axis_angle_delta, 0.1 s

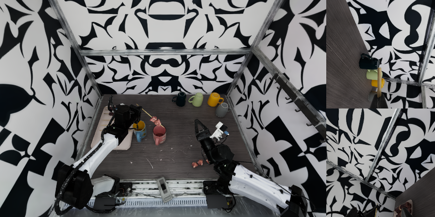R 245 -149 318, 93 29 21, 31 -38 -87, 52. L 392 160 261, 88 -35 -33, 27 -21 94, 3. Camera -128 41 909, 62 -2 -78, -2 -100 1

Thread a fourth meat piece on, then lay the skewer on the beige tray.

right position: 0.0 -0.2 -0.9; rotation: -0.43 0.85 0.31 1.5; gripper: 5.2
left position: -0.8 3.6 -3.0; rotation: 0.42 0.79 0.46 6.8; gripper: 0.0
